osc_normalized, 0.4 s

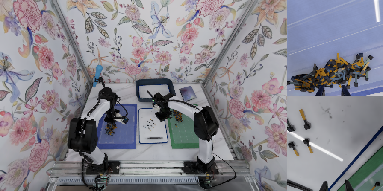R 303 -82 74, 0 0 -100, 54 -84 0, 20. L 278 266 91, 0 0 -100, -94 33 0, 21. Camera -138 65 873, 64 -1 -76, 0 -100 1

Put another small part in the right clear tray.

[0.017, 0.247, -0.070, 0.006, 0.005, 0.207, 0.55, 0.000, 0.000, 0.000, 0.000, 0.000, 0.000, 0.55]
